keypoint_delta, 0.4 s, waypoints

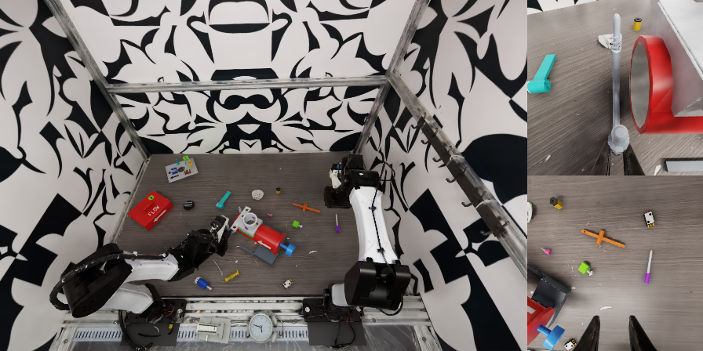R 226 704 436, -9 94 33, 100 9 1, 24. L -161 861 397, 46 51 73, 85 -1 -53, 10. Camera 921, -2 78 62, 100 2 0

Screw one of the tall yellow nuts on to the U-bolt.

R499500500497499500506500500 L507499496491500506507500496
